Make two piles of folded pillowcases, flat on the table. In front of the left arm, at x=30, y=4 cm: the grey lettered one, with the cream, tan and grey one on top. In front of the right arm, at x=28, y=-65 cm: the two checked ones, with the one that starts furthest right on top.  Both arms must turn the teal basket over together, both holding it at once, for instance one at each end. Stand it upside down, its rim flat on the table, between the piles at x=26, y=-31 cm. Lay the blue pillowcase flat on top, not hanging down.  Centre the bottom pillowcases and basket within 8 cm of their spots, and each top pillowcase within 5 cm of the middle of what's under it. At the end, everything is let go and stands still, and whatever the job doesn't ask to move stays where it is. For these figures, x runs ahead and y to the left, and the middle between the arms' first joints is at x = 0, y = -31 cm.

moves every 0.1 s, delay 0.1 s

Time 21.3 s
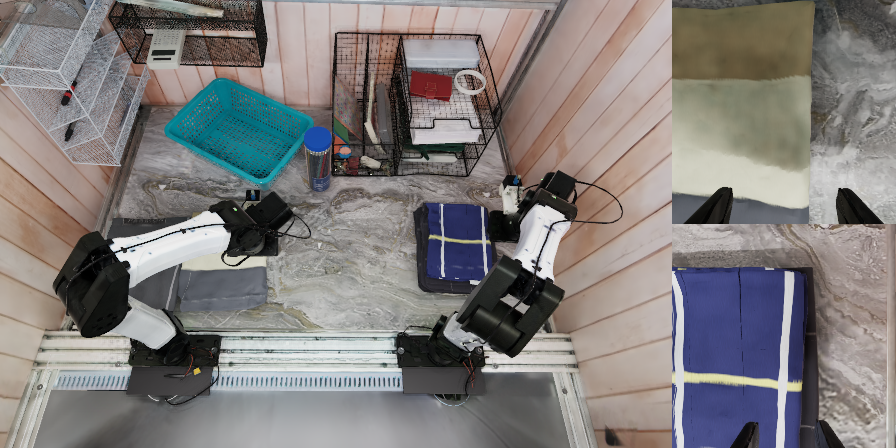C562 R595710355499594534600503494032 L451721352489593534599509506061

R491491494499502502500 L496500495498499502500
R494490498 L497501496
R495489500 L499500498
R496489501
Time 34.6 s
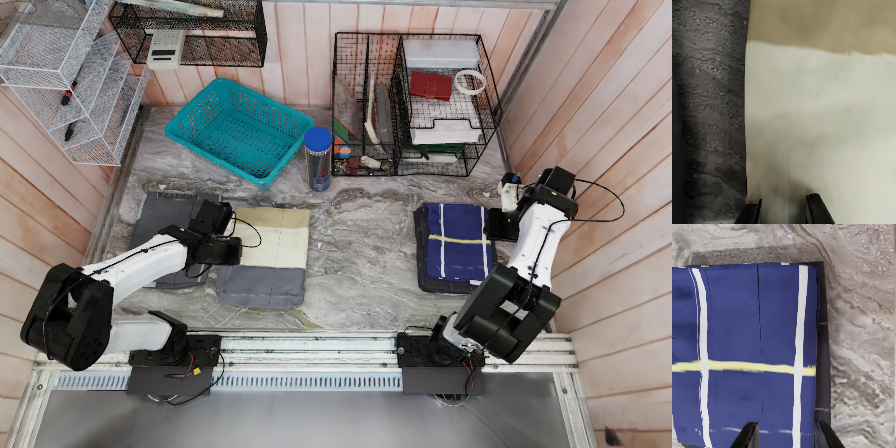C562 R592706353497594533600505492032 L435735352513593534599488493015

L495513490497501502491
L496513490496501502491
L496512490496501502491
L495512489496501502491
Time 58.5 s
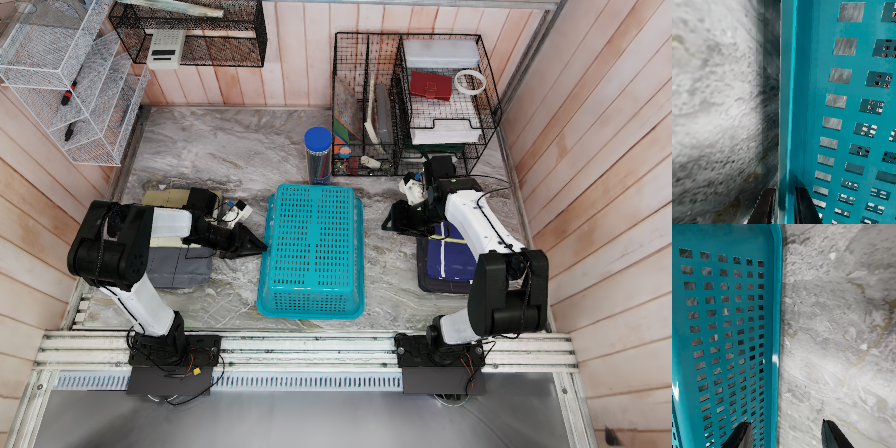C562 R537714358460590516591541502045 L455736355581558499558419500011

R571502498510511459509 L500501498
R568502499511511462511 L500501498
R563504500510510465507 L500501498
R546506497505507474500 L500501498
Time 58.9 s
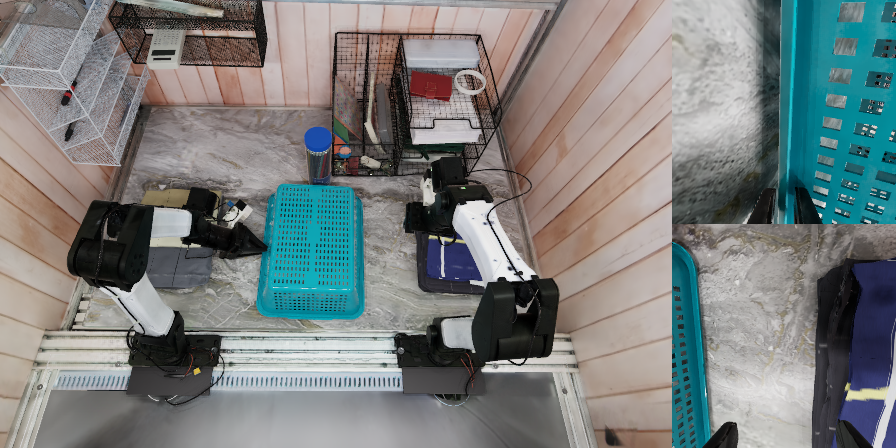C562 R551712359488595530599514497058 L455736355581558499558419500011

R532505496502504482500 L500501498
R521505495500503488500 L500501498
R516506493498502491500 L500501499
R514506491498502493500 L499501499
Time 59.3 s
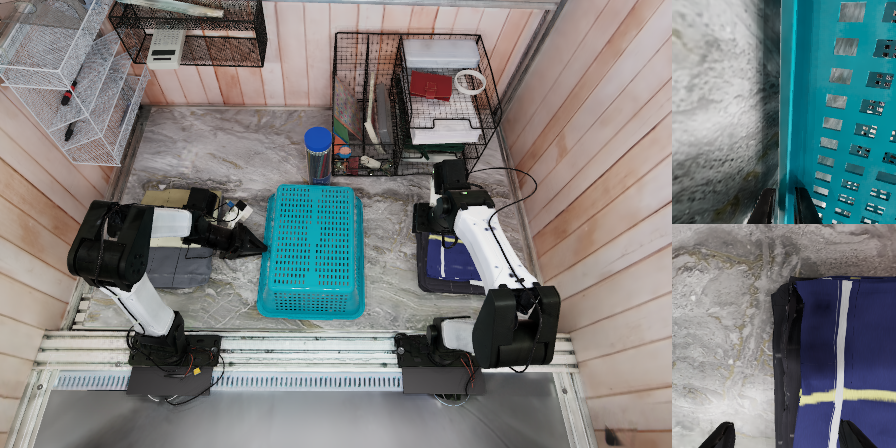C562 R557712360501594534600501494060 L455736354581558499558419500011

R512507491497501493500
R510505491498501495500
R507503494498501496500
R504501496
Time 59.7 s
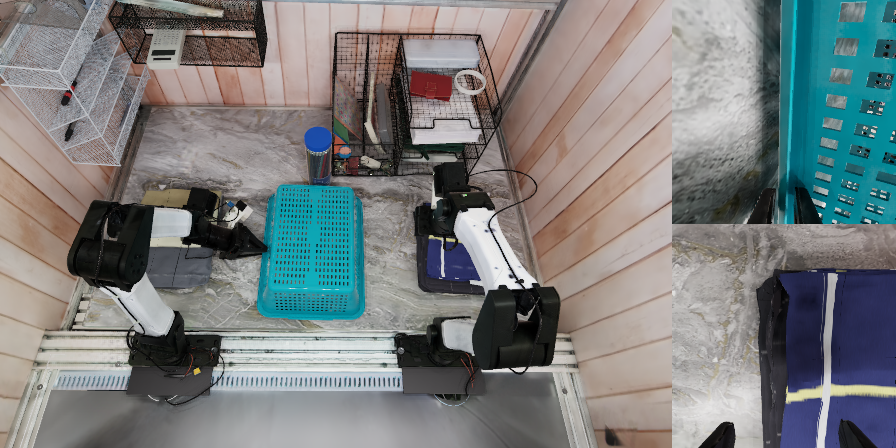C562 R560714359506594533600496493060 L455736354581558499558419500011

R502501497
R500501498
hold
hold
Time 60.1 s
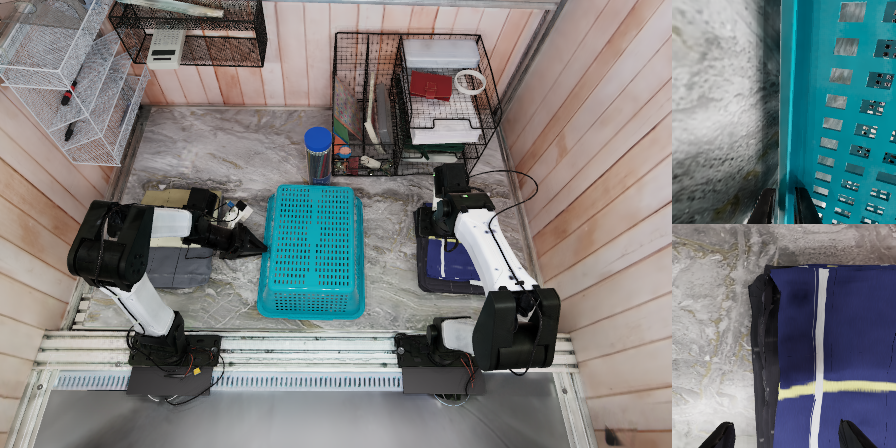C562 R561714358508594532600494492060 L455736354581558499558419500011

hold
hold
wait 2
R500514500500501501500
R502529498500503501500
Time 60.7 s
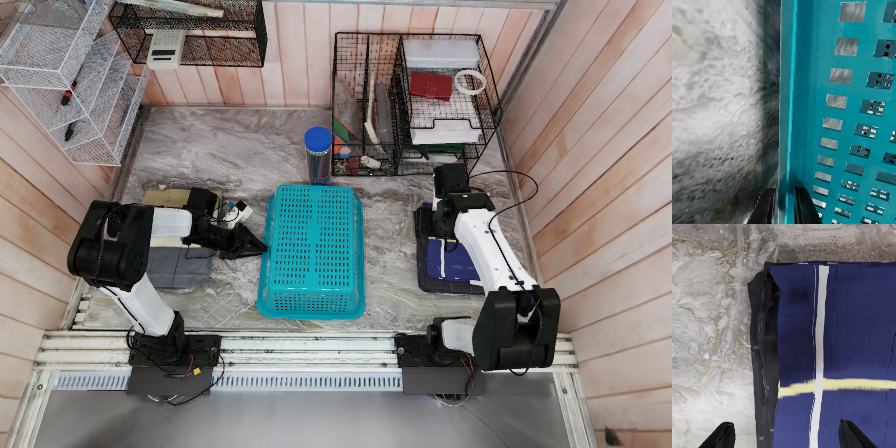C562 R561714358508594532600494492060 L455736354581558499558419500011

R502539498500503501500
R502541501501503501500
R500530508504502501500
R500522511505502501500
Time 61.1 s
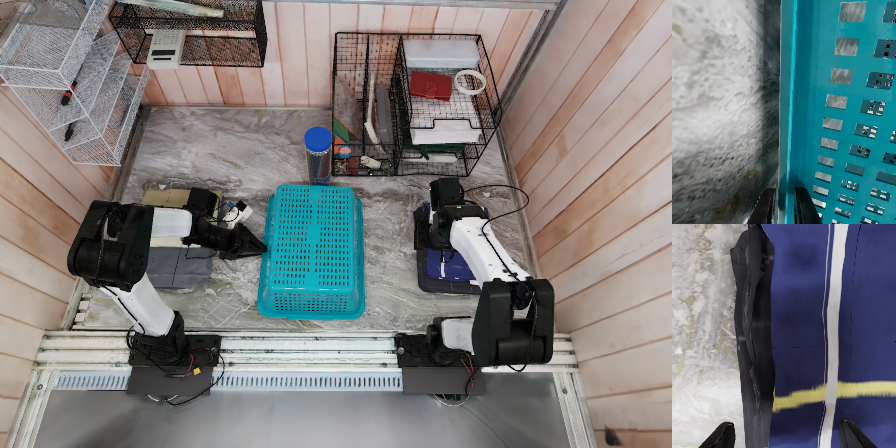C562 R561727354509596528599493491060 L455736354581558498558419501011

R500514512505502501460
R500513509504502501460
R497512505502501502460
R498513498499501502479
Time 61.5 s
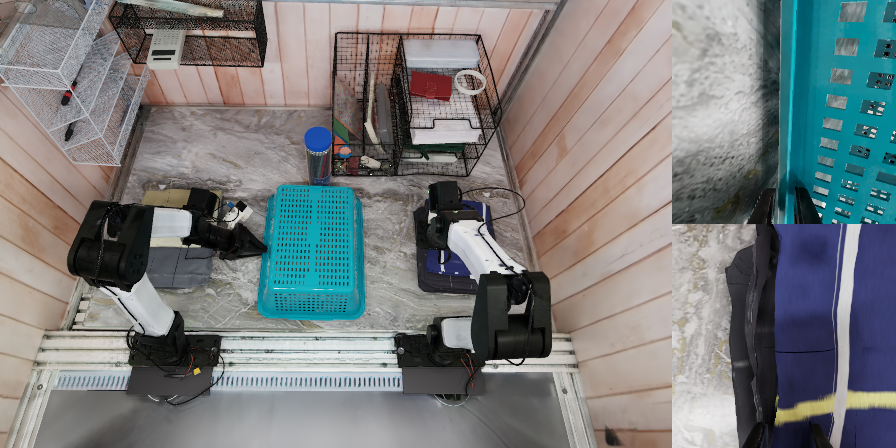C562 R562728358509594534599494490015 L455736354581558498558419501011

R500512495497501501492
R500510494497501501492
R499510494497501501492
R499510494497501501492
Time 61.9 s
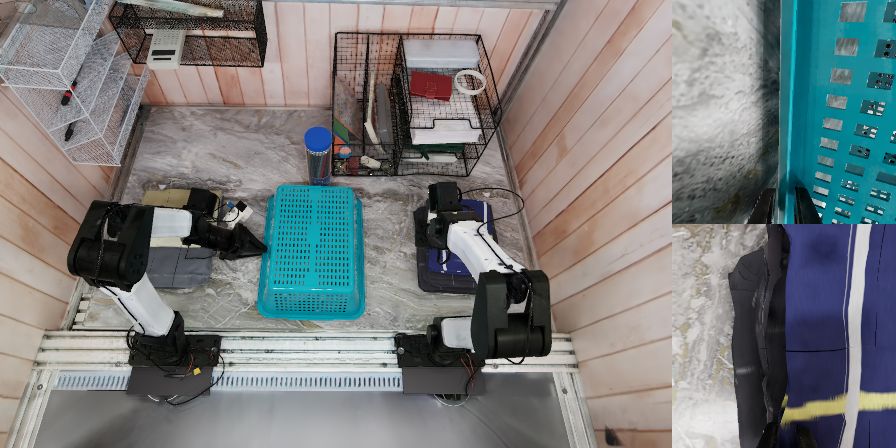C562 R561729359509593534599494490009 L455736354581558498558419501011

R500510494497501501492
R500509494497501501492
R500509494497501501492
R492497493497500501492
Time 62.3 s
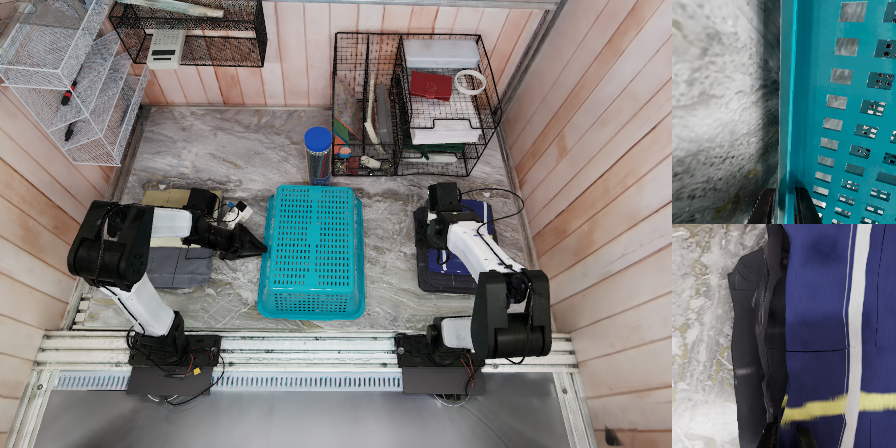C562 R561729359509593535599494490009 L455736354581558498558419501011

R484486493497500501492
R475471492497499501492
R470458493
R466452494500500501492
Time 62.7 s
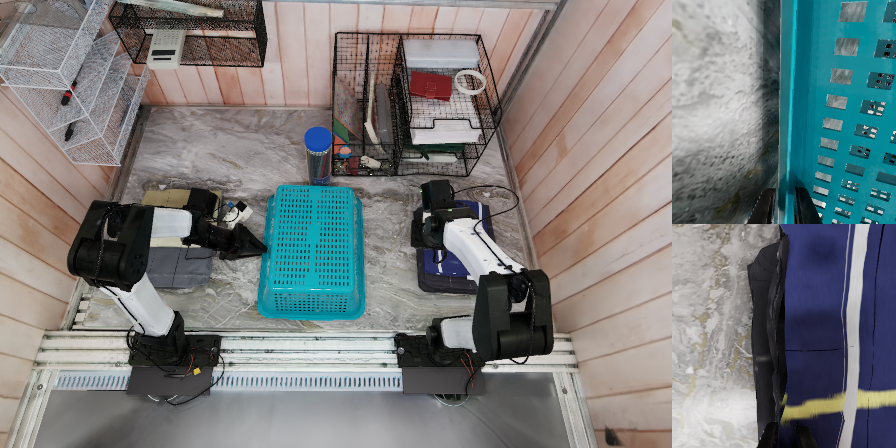C562 R555724357507595532600494493009 L455736354581558498558419501011

R466451495
R461459492500502500492
R459465491499502499492
R456473492499503499492
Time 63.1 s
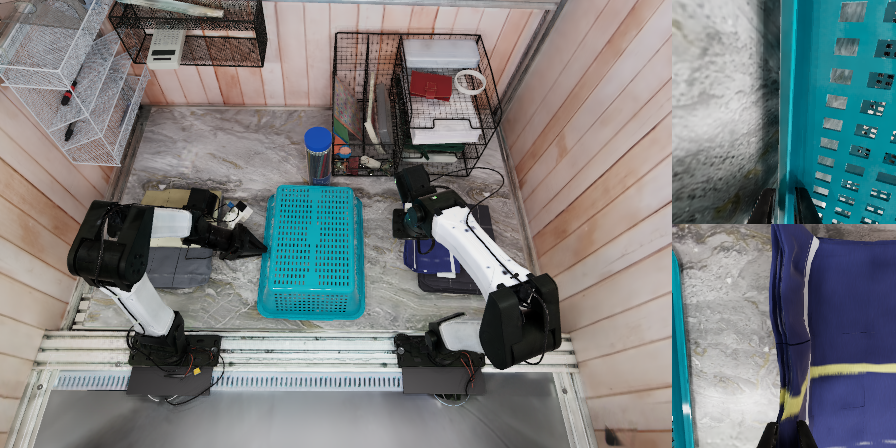C562 R543712357505594533600496497009 L455736354581558498558419501011

R455478493499504498492
R454479494500504498492
R453478496501504499492
R454478497502505499492
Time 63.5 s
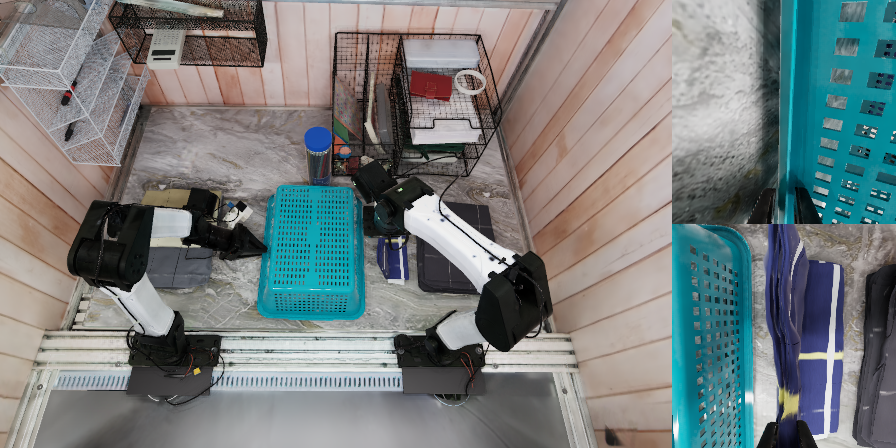C562 R525706355505595531600495501009 L455736354581558498558419501011

R455480498503505499492
R456482497503505499492
R457484497502505499492
R457482498502505499492
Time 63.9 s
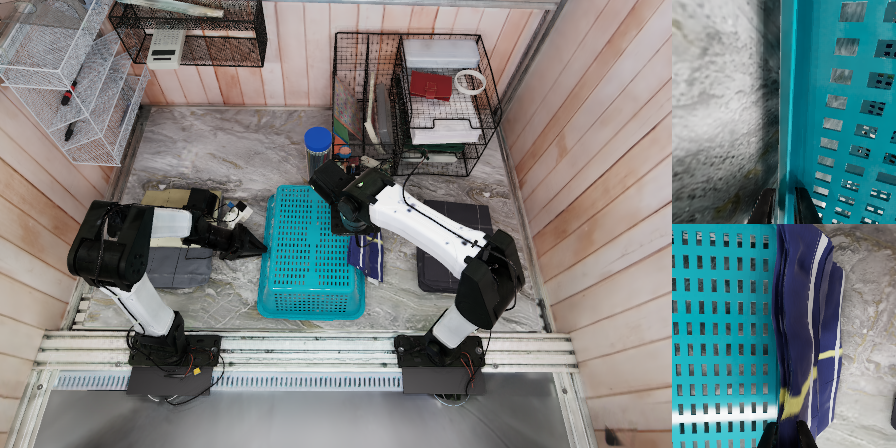C562 R509702354505595531600494501009 L455736354581558498558419501011

R456480498502505500492
R457478497502504499492
R457476496503503500492
R458482495502503499492
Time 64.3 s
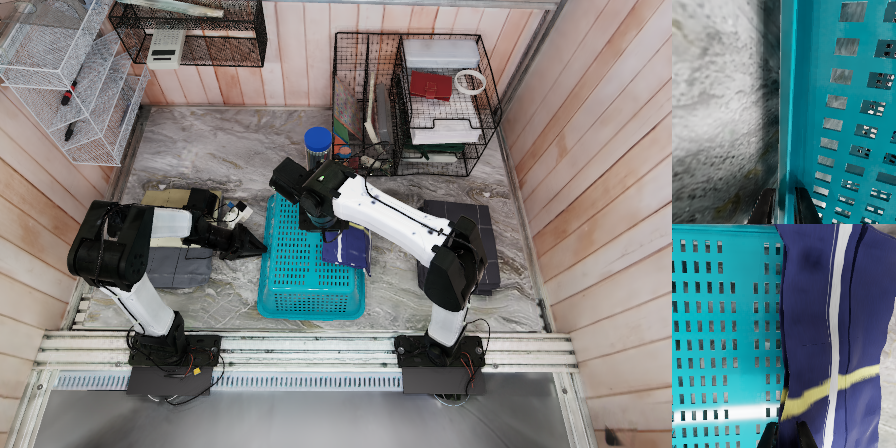C562 R490696354504595531600495500009 L455736354581558498558419501011

R460489495502503498492
R463501495501503497492
R467511495501503497492
R476518496501503497492
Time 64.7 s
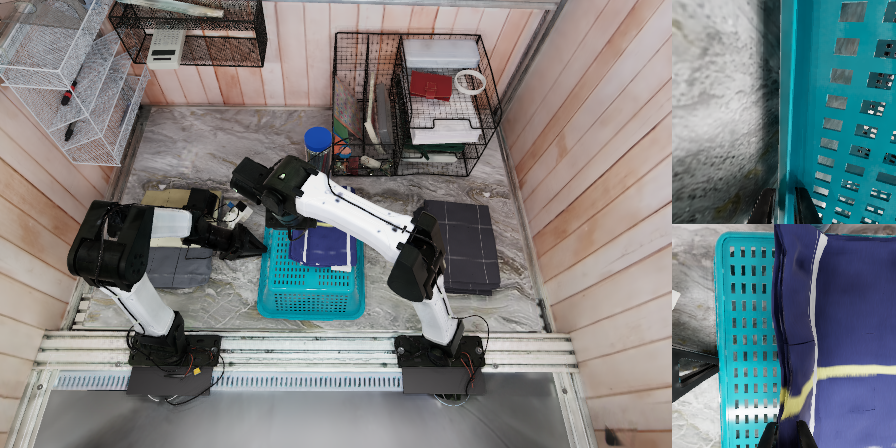C562 R475696353504595531600496499009 L455736354581558498558419501011

R480520497502503497492
R484518499503503498492
R484517502504502500492
R485516502504502501492
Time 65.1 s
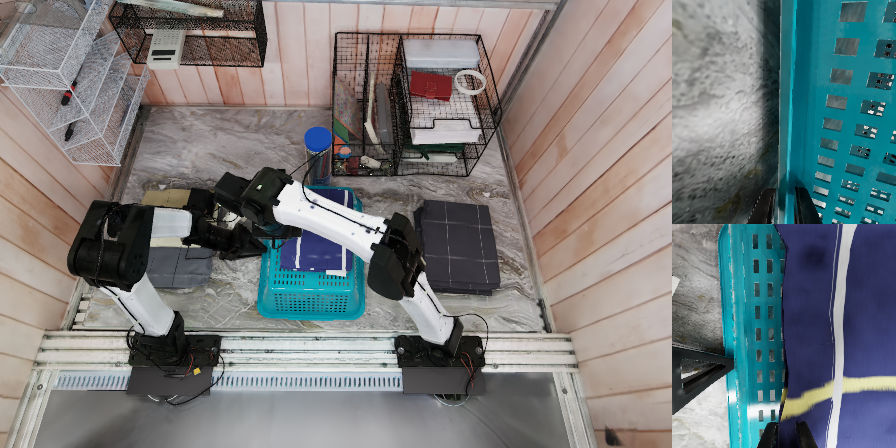C562 R470703352508595530600493498009 L455736354581558498558419500011

R486517503504501501492
R490515502503501500525 L499501500500500504514
R494511501502500499525 L497503500500500508505
R497493501502500499519 L492500502501500508505
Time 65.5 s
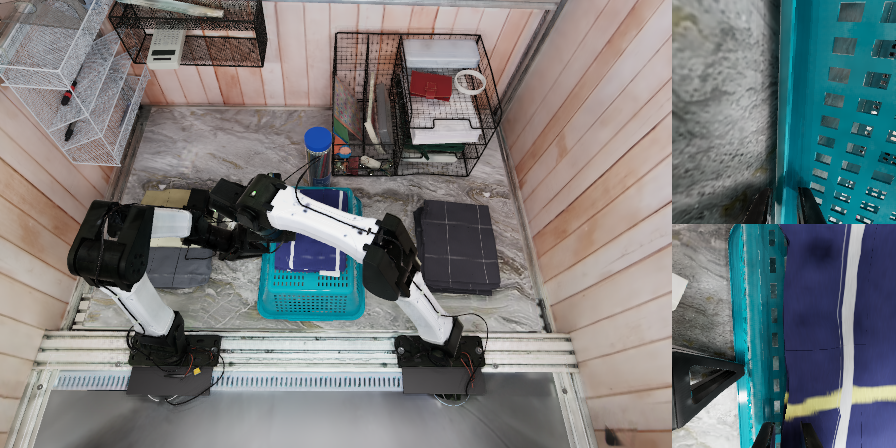C562 R466707352505595532600495497032 L455736353581559498559419502019

R500477501 L486501502501500510500
R508467500 L480492502502500515500
R517464499 L474484501503501521500
R544473496500500495500 L468462503504501527509
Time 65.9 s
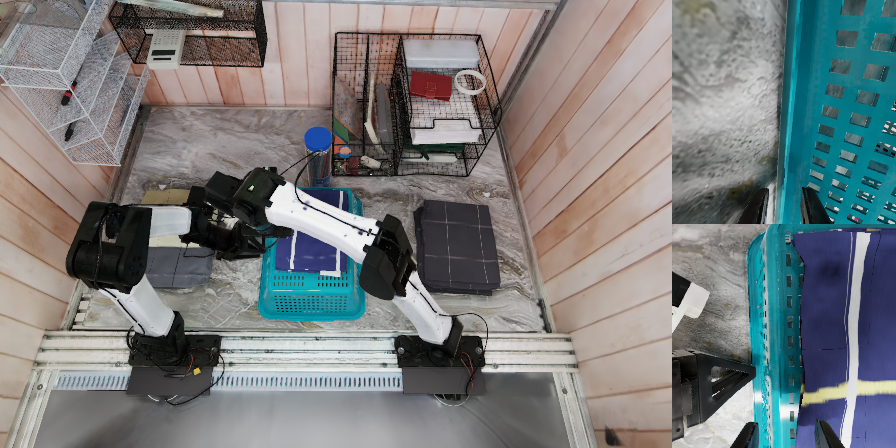C562 R465701353504595532600497497032 L451736352573569496569428505019

R562472495501500496500 L466442505505502529509
R577467496 L461428504505502527507
R578462501504500503500 L455425498504501525500
R574466503505499504500 L455438490501501520500
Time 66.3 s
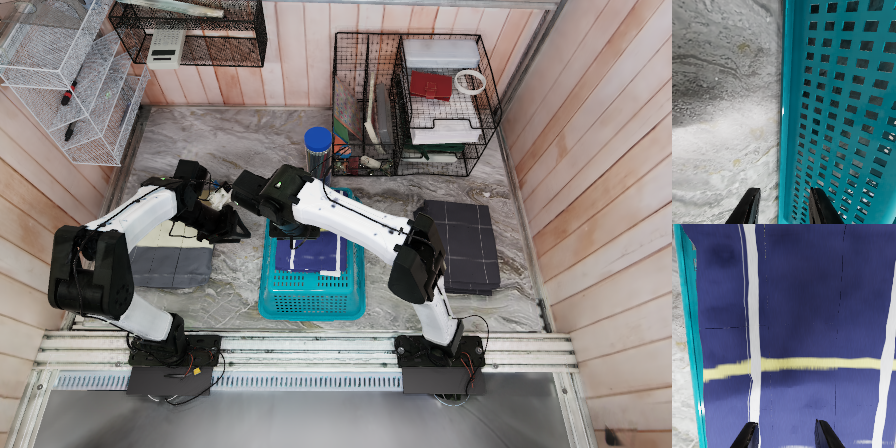C562 R488695349510595530600491495032 L441716357552585502585448500029

R572473502504498503500 L458449487500501516500
R560480501503497501500 L473469487500502510500
R550484500502496501500 L486482491501503505500
R527489499501495501500 L495489495503503502500
